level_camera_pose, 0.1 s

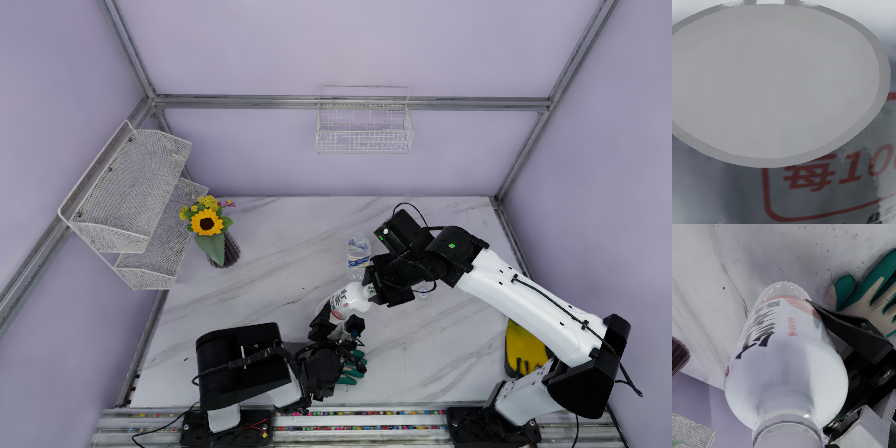R 81 632 336, -45 88 15, 31 31 -90, 29. L 17 755 349, 23 7 97, 85 48 -23, 63. Camera 882, 1 77 64, 100 -1 0
R520658334455588515531531410029 L504689337523507597585548477063

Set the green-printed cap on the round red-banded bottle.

R520658334455588514532531410000 L504688337523506597585547477022
